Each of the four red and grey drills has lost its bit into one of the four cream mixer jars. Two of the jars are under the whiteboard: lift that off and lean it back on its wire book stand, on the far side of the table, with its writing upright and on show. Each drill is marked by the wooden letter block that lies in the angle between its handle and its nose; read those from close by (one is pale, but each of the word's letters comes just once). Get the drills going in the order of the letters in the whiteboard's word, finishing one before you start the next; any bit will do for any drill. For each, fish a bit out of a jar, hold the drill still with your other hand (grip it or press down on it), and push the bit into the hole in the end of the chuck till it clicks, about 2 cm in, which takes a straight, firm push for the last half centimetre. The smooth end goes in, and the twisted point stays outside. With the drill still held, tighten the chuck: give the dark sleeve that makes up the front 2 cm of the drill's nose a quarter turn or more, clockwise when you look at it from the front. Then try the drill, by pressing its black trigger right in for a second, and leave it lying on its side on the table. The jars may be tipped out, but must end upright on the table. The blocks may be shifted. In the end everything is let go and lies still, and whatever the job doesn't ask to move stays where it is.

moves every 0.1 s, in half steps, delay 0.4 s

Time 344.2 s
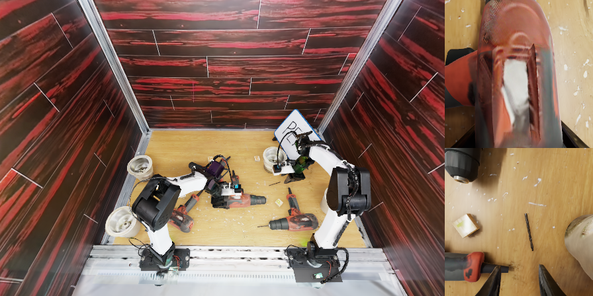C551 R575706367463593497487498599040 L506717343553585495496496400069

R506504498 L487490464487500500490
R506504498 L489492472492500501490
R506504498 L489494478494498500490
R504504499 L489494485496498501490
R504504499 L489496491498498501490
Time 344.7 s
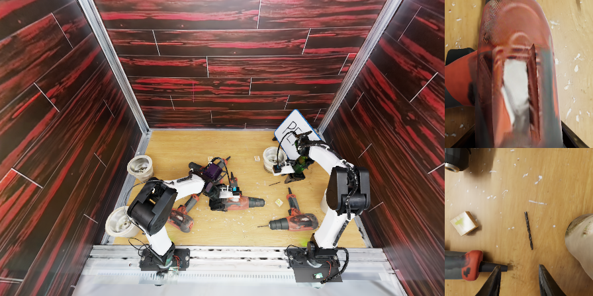C551 R576707368464593497486498599040 L504717340553585495496496400069

L490496495501496502490
L490496495
L491496492
L490496495
L490496495
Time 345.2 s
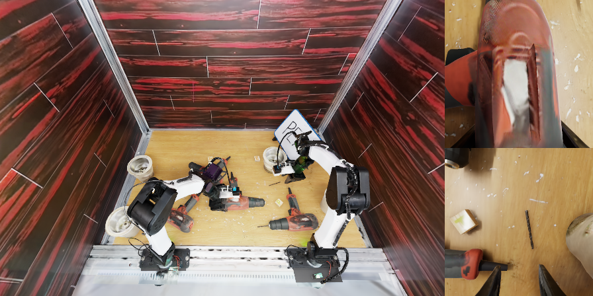C551 R576707368465594497485498599040 L504717340553585495497496400069

L490496495
L492496494
L492496494
L492498494
L494496495
L495498497
L497498497
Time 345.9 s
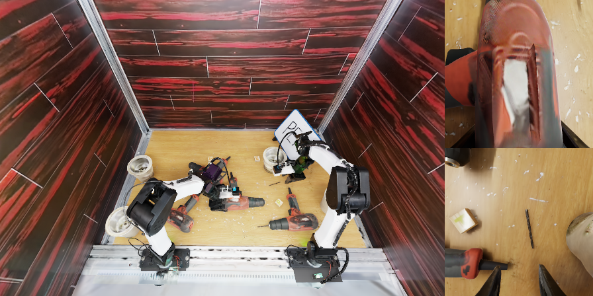C551 R577707368465594497485498599040 L504717340553585496498497400069

hold
hold
hold
hold
hold
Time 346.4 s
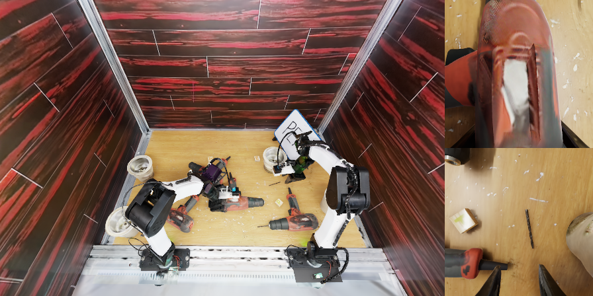C551 R577707368465594497485498599040 L503717340552585496499496400069

R501502502499502498500
R502506506501502496500
R499518509503502489500
R495526510505502484500
R488536510506502479500
R481544506505502477500
R479546507506500479500
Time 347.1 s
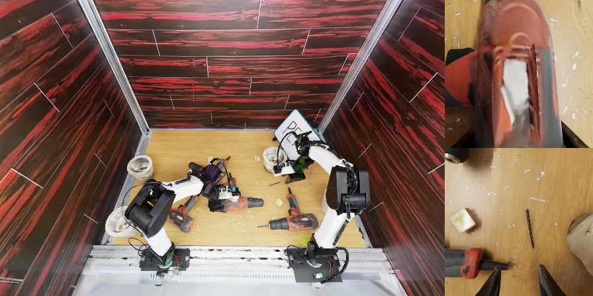C551 R577708368466594497485498599040 L503717339552585496499496400069

R482546508507502481500
R487542511506502487500
R489538512506502492500
R495526512505504494500
R495522510
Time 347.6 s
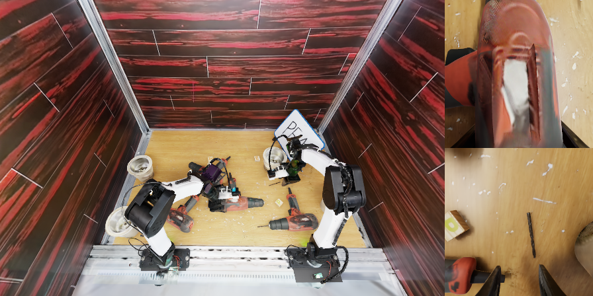C551 R574714368476597497483499599040 L503717339552585496499496400069

R494520506
R492516502
R494518502
R492518502
R494516502
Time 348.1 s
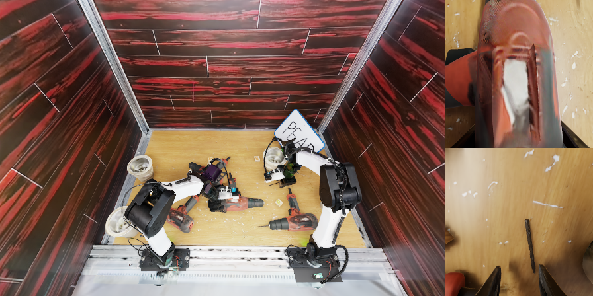C551 R573720368480598498484498599040 L503717339552585496498496400069

R494514500500500500500
R494512500
R497514497497500499500
R498516494
R498512494
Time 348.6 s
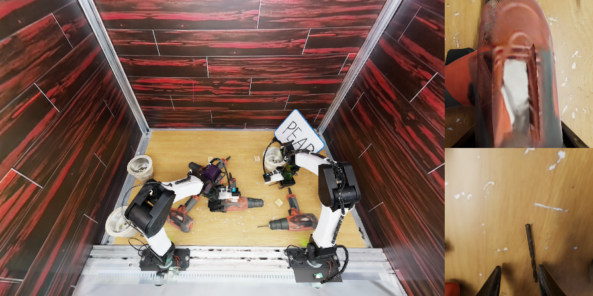C551 R573723368481598499484498599040 L503717339552585496498496400069

R498510494
R498510494
R496510495
R496510495499500498460
R498510494499500498460
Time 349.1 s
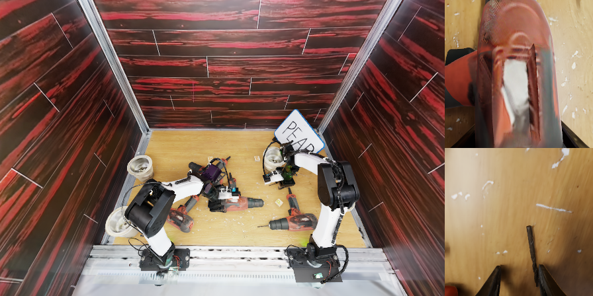C551 R573724368481598498484499599040 L503717339552585496498496400069

R498510492497500497482
R498510492
R498510492
R498510492
R498510492
R498510492
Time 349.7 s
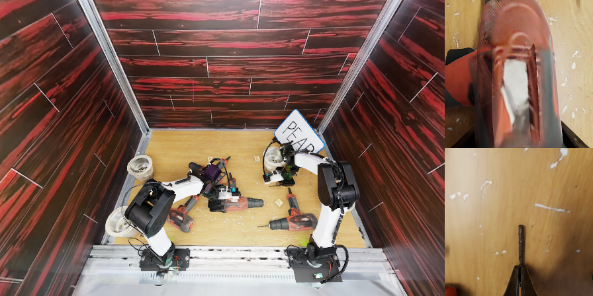C551 R573724368481598498484499599004 L503717339552586496498496400069

R498510492
R498510492
R498510492
R498510492
R498510492
R498510492
R498510492
R498510492
R498510492
R498510492
R498510492
R498508492
R499506490
R499500490
R501494489
R500482485
R500470481
R502456472
R502442468
R500438473504500501497
R498440480505500503497
R498458486
R497472490
R496478495
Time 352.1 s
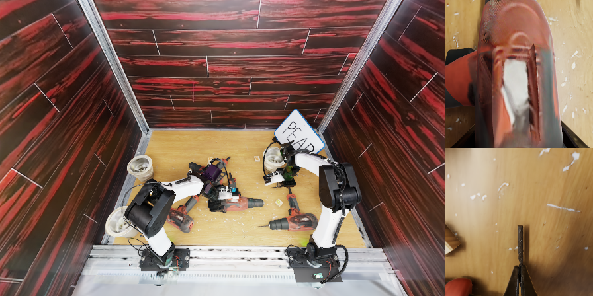C551 R573721365482598496484501599003 L503717339552586496498496400069

R495478497
R496478499
R496478499
R496480499
R496484501
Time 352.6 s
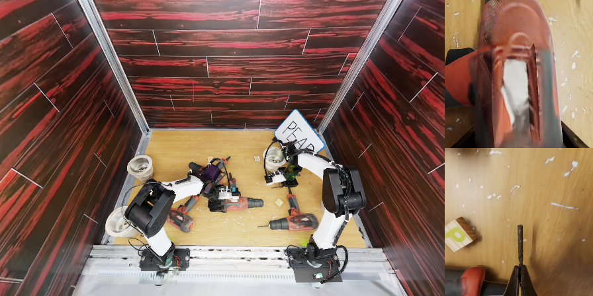C551 R573717363482598496484501599003 L503717339552586496498496400069

R496492501
R496496501
R497498503
R497498505
R497498505
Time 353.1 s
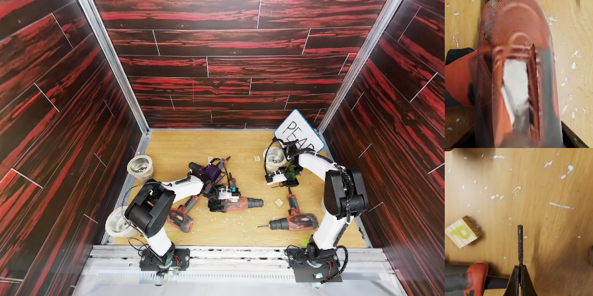C551 R573715363482598498483499599004 L503717339552586496498496400069

R499498504
R499498504
R499498504
hold
hold
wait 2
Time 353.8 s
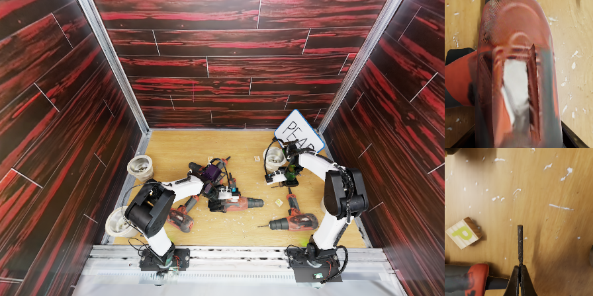C551 R573715363481598497484499599004 L503717339552586496498496400069

R498500494499506498497
R494498487497510499497
R482496462493518498497
R472494438491524497497
R477496440491520497497
R483502440492518496497
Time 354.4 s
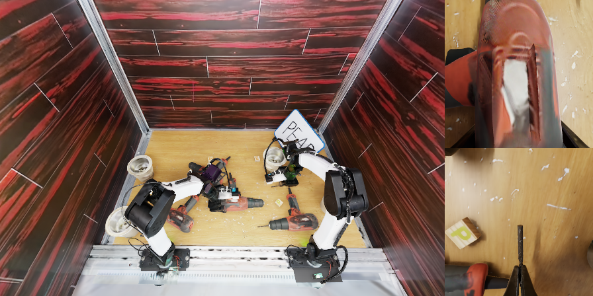C551 R572714363481598498485499599003 L503717339552586496498496400069

R491510446492516496497
R493514444492514496497
R490512455497512497497
R495510470499510498497
R497512476499506498497
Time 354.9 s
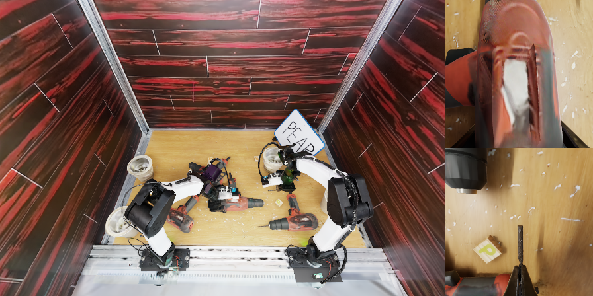C551 R567712354481598496494503600003 L503717339552586496498496400069

R500512481
R500514481
R500514481
R501512483499500498497
R500514481
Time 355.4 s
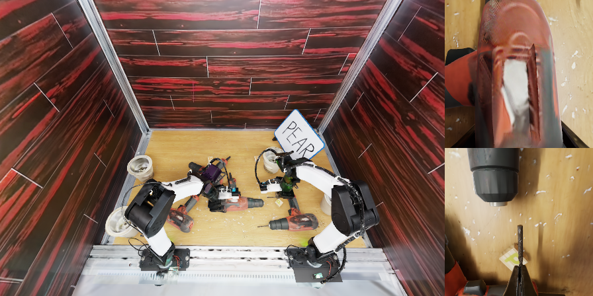C551 R565713346482598494500506600003 L503717339552586496498496400069

R500512487
R501510489
R503508495
R503508497
R503508497
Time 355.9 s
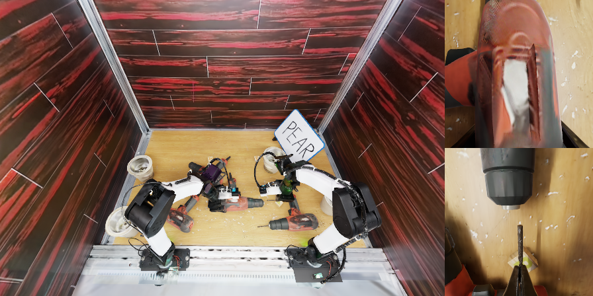C551 R565715343483598493500507600003 L503717339552586496498496400069

R503508497
R503506497
hold
hold
hold
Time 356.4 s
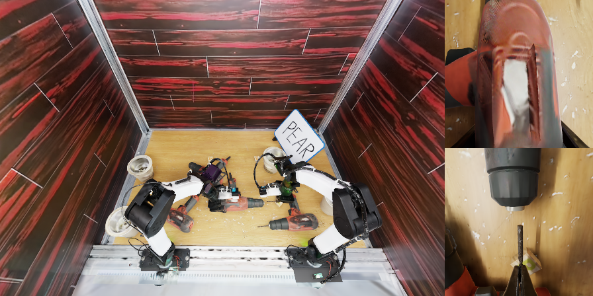C551 R565715342483598493500507600003 L503717339552586496498496400069

hold
hold
hold
R500500500499502498497
R496500499
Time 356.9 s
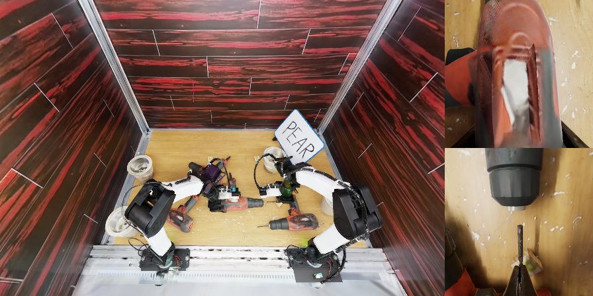C551 R565716342483598493500507600003 L503717339552586496498496400069

R493500498
R491502497
R489502497
R489502497
R491502497
R495502497
hold
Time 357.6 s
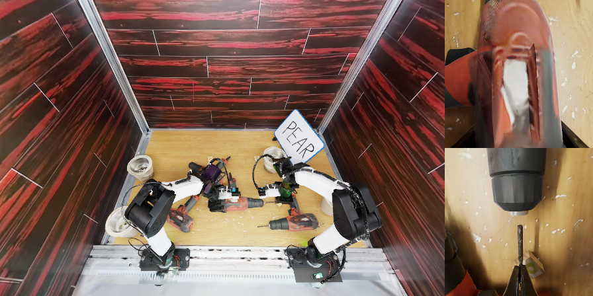C551 R564716341483598493500507600003 L503717339552586496498496400069

hold
hold
hold
hold
hold
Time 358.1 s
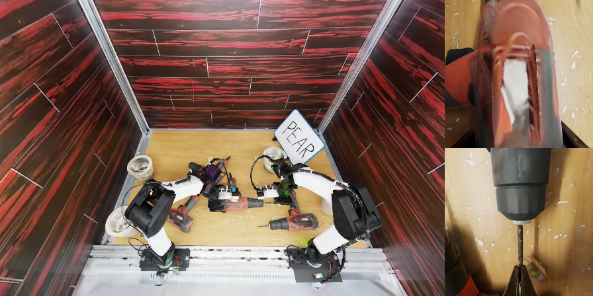C551 R562716341484598493500507600004 L503717339552586496498496400069

R498502501
hold
R496502499
R496502499
R494502500
R494502500
R494502500
R492502501498502501497
R488502502
R482502502
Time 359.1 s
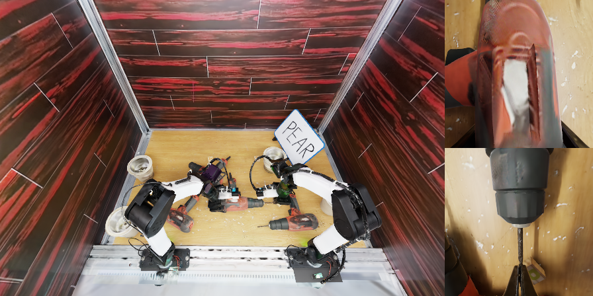C551 R562716341483598494501507600004 L503717339552586496498496400069

R480502502
R479502500
R476500503497498505497 L505496503501500497490
R473498507499498509497 L509494503501502496490
R469496508499498511497 L514490504502502493490
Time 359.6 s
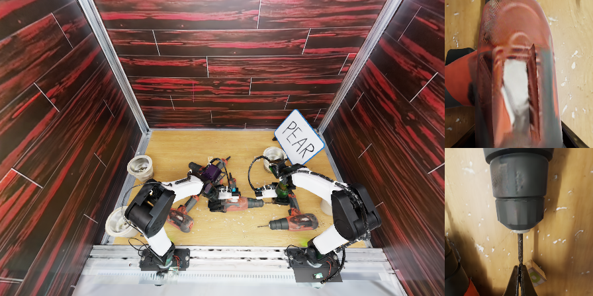C551 R560716341484599494502506600004 L503717339552586496498496400069

R467494508498498513497 L516490505501502491490
R469494508498498513497 L514490506501502491490
R471494507498498513497 L514490506501500491490
R477496505497498511497 L510492505502500493490
R482498504496498508497 L508494504501500496490
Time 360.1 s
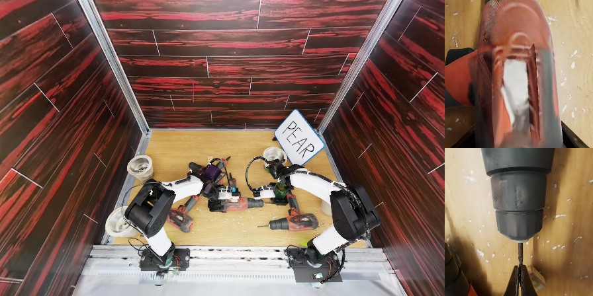C551 R558716341484599495501505600004 L503717339552586496498496400069

R488498502495498506497 L503496503
R490500501497498503497 L503498503499500498490
R489500504 L503498501
R489500504 L504498501
R489500504 L504496501
R489500504 L504496501
R489500504 L504496501
R489500504 L504498501
R489498504 L504498501
R490500501 L504498501
R492500501 L505498503
R492498502 L504498501
R492498502 L504498501
R492498502 L504498501
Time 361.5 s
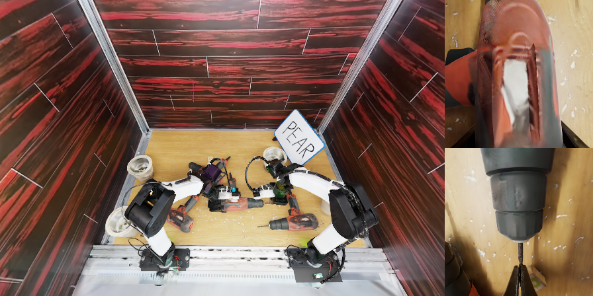C551 R558716340485599493501507600004 L503717339552586496498496400069

R492498502 L503498501
R492498502 L503498501
R492498502 L503498501
R492498502 L504498501
R492498502 L504498501
R496498501501500502497 L503498501
R500498500500500500497 L500500500500500500490
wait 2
R500500500500500500517
R500498500500500500517
R502498499500500500513
R520502496499502490500
R527506493498502486500
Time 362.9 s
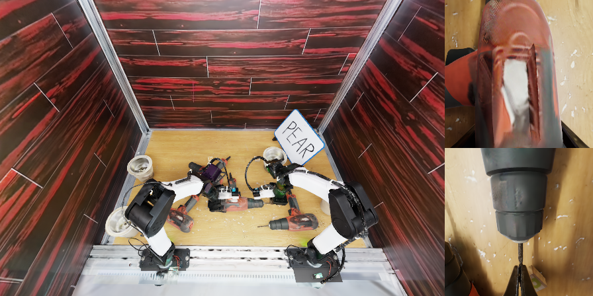C551 R558716340484598493501507600005 L503717339551586495497496400069

R527506493500502485500
R523506495499502490500
R518506496500502494500
R510506497499500503500
R503508497499500511500
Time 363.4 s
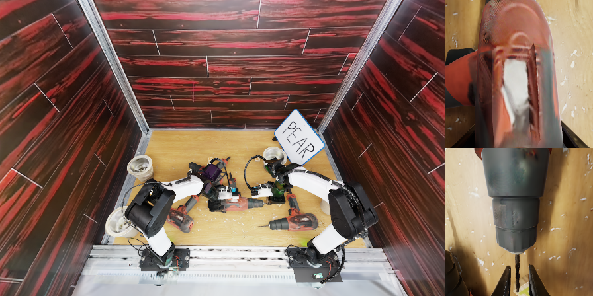C551 R555715341479598494500506600019 L503717339551586495497496400069

R499510496501500516500
R493510498501500523500
R485506500504500526500
R483500505505500530500
R481498506506498532500
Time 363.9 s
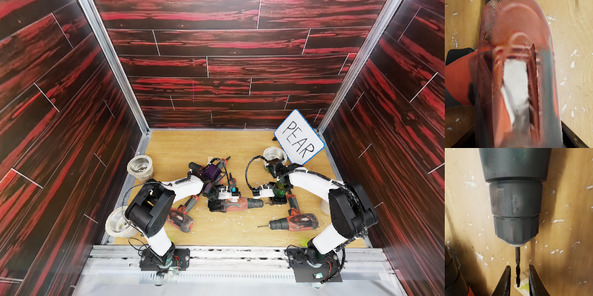C551 R557716341482598493500507600019 L503717339551586495497496400069

R481498506506498532500
R483500505506498532500
R482500504506498532500
R481498506508500531500
R481496506508500531500
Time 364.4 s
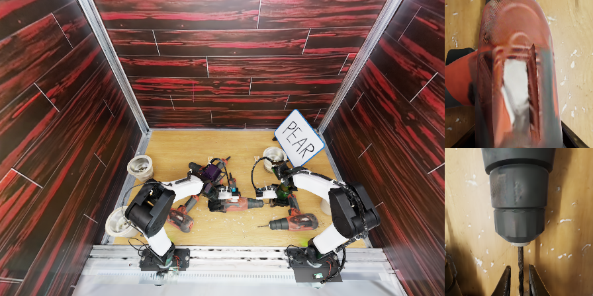C551 R558720340471595492501509600019 L503717339551586495497496400069

R481496506508500531500
R483496507505500530500
R487498504506500525500
R488498502503500522500
R489498499503500516500
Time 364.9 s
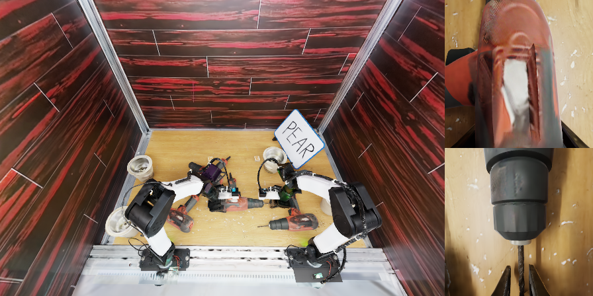C551 R558722340458591493502509600019 L503717339552586495497496400069

R487496500502498512500
R487496500501498510500
R489496499501498510500
R489498499501500508500
R491498499501500508500
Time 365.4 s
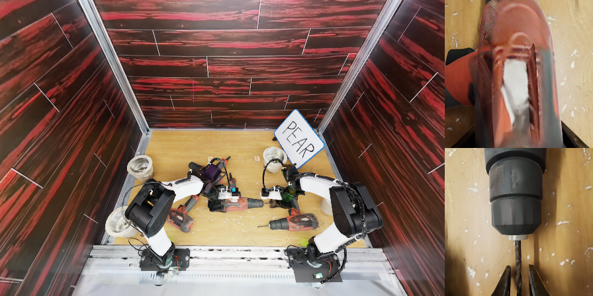C551 R558723340451587494502508600019 L503717339552586495497496400069

R495500497
hold
hold
hold
hold
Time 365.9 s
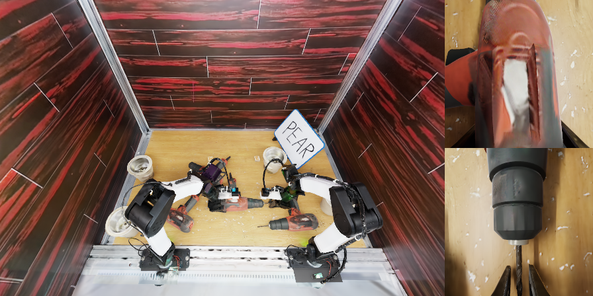C551 R557722340448585494501507600019 L503717339552586495497496400069

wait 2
R501500502
R498502501
R496504501
R496506499
R494510495
R496510493
R494508495
